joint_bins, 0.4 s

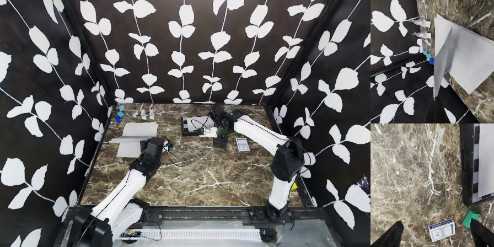R joints 37 109 96 -64 6 -48, 347 -81 132, 23 4 -97, 97 -14 22, 87. L joints -24 56 33 -15 -41 77, 298 292 174, 81 35 -47, -51 3 -86, 0. Camera -134 115 885, 62 -2 -79, -2 -100 2

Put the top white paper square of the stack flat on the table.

128 129 128 127 128 128 242 97 139 137 111 107 102 0
